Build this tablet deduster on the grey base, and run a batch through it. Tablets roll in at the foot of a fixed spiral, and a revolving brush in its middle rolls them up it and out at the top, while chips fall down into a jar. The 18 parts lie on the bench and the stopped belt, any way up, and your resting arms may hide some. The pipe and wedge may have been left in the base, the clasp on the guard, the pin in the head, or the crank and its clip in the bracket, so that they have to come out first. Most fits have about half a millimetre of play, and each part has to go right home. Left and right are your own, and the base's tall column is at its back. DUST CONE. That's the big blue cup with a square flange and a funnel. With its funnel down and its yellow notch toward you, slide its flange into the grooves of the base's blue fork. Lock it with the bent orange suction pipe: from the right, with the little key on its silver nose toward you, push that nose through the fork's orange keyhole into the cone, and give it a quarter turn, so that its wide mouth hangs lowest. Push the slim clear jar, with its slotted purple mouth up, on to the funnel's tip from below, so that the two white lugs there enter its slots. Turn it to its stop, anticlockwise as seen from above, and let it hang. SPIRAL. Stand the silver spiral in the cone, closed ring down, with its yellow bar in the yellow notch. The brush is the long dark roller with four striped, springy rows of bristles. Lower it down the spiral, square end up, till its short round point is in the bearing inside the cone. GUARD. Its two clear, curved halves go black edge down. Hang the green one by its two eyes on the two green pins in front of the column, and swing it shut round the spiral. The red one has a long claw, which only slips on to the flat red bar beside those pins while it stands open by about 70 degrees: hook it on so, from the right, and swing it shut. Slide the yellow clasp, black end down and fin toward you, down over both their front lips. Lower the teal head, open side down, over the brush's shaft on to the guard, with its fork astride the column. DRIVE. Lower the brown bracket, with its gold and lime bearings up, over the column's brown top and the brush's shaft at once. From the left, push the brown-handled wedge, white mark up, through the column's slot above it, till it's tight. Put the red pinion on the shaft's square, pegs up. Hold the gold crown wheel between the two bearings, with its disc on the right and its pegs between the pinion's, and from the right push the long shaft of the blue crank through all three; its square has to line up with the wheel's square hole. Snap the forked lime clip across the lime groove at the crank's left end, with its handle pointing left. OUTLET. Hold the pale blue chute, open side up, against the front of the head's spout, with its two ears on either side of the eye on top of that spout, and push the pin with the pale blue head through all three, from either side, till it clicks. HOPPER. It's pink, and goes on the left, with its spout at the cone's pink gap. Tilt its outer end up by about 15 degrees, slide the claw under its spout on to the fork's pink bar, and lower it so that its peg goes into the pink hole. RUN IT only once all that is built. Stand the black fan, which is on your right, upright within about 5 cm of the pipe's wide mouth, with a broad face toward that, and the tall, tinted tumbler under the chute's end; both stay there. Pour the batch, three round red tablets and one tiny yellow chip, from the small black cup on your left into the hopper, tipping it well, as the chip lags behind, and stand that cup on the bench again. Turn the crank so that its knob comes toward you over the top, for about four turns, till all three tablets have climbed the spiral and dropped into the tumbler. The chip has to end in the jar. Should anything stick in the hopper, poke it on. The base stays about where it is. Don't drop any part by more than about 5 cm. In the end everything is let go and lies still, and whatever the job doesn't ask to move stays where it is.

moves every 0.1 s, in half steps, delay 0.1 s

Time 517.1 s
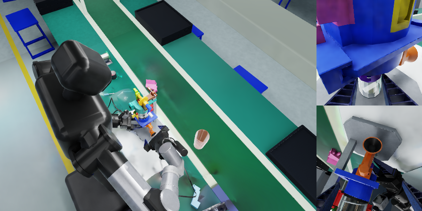C558 R489770370473569567430534437102e499690265 L478791396599515502502500400048e361732407

hold
hold
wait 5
R519512480495498497460 L490496500
R538526457487496493460 L480496500
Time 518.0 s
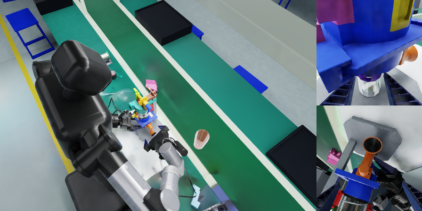C558 R491772367473571565431533435080e499689265 L477790397599515502502500400048e359732407

R548530451485496493468 L473496500
R545528453485496493487 L467494499
R546528449483496492500 L462492498
R546528449483496492500 L460494497
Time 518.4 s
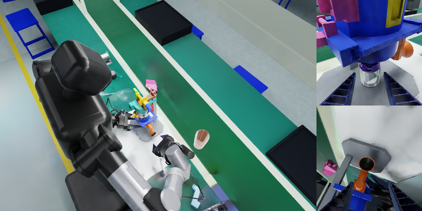C558 R500777357474579556435529429057e500687265 L470789397599515502502500400048e355729408

R546530451485496493500 L455496509500498500489
R546530449485496493500 L451498518500498502489
R544530448483496492500 L448500521500498502493
R544528450483496492500 L448502532500496502500
